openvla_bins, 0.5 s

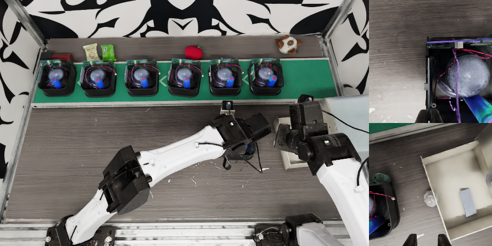R 295 39 770, 14 -6 99, 97 20 -12, 17. L 122 57 846, 4 5 100, 100 3 -4, 1. Camera 881, -2 -41 -91

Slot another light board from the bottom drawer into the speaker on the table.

128 128 128 128 128 128 52 128 129 129 128 127 129 0
